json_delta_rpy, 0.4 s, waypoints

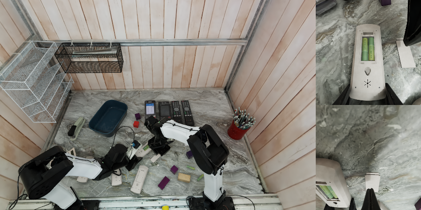R 246 -61 31, -9 17 -98, -74 -67 -5, 0. L 243 42 16, 51 -58 -64, -75 -66 0, 48. Camera -138 -68 891, 64 -1 -77, -2 -100 -1

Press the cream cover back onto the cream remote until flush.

{"right": {"position": {"x": -2.8, "y": 2.1, "z": -6.5}, "rotation": {"roll": 0.5, "pitch": 1.3, "yaw": 0.4}}, "left": {"position": {"x": -0.2, "y": -0.2, "z": -0.1}, "grip": 0.44}}
